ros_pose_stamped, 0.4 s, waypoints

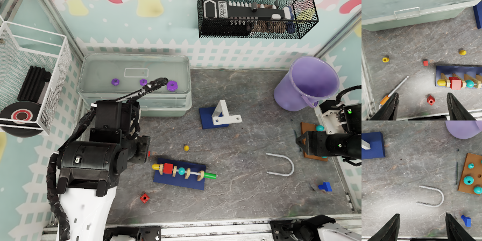R 275 -263 245, 38 -2 -93, 0 -100 2, 60. L 277 277 243, 39 -5 -92, -17 -99 -2, 61. Camera 127 179 750, 40 -8 -91, -4 -100 7
right_pose: {position: {x: 0.2748, y: -0.2630, z: 0.2455}, orientation: {x: 0.981, y: 0.003, z: 0.191, w: 0.009}}
right_gripper: {position: 0.0604}
left_pose: {position: {x: 0.2766, y: 0.2774, z: 0.2429}, orientation: {x: 0.976, y: -0.083, z: 0.199, w: 0.008}}
left_gripper: {position: 0.0611}

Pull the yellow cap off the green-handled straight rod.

right_pose: {position: {x: 0.2605, y: -0.2581, z: 0.2494}, orientation: {x: 0.989, y: 0.001, z: 0.147, w: 0.002}}
right_gripper: {position: 0.0602}
left_pose: {position: {x: 0.2589, y: 0.2733, z: 0.2511}, orientation: {x: 0.983, y: -0.102, z: 0.149, w: 0.016}}
left_gripper: {position: 0.0598}
